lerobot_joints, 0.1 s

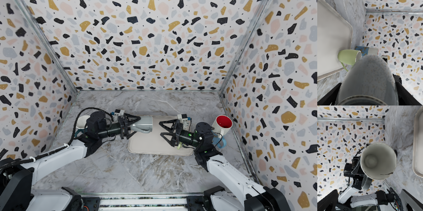R joints 17 66 27 32 -49 86, 270 -87 226, 40 91 -9, -3 -8 -100, 93. L joints -26 82 41 25 40 -84, 312 33 207, 39 -90 -20, 16 -15 98, 76. Camera -59 -55 792, 64 -2 -77, -1 -100 2
{"right_j1.pos": 16.8, "right_j2.pos": 65.5, "right_j3.pos": 26.7, "right_j4.pos": 32.3, "right_j5.pos": -49.4, "right_j6.pos": 85.8, "right_grip.pos": 99, "left_j1.pos": -26.0, "left_j2.pos": 81.9, "left_j3.pos": 40.6, "left_j4.pos": 25.1, "left_j5.pos": 39.9, "left_j6.pos": -84.2, "left_grip.pos": 80}

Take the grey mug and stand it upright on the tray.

{"right_j1.pos": 18.0, "right_j2.pos": 68.4, "right_j3.pos": 25.7, "right_j4.pos": 42.3, "right_j5.pos": -51.8, "right_j6.pos": 91.0, "right_grip.pos": 100, "left_j1.pos": -24.6, "left_j2.pos": 84.1, "left_j3.pos": 39.3, "left_j4.pos": 39.0, "left_j5.pos": 45.7, "left_j6.pos": -86.0, "left_grip.pos": 37}
